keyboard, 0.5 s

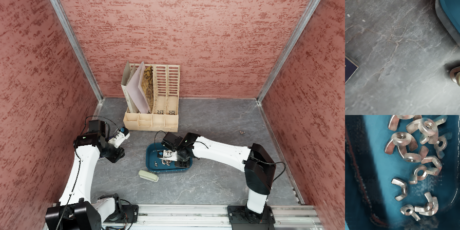R 45 796 359, -5 97 23, 7 -23 97, 32. L -245 737 363, 22 93 31, 83 -1 -56, 31. Camera 896, 0 78 63, 100 0 0

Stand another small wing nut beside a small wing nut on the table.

R> a1 L> x1
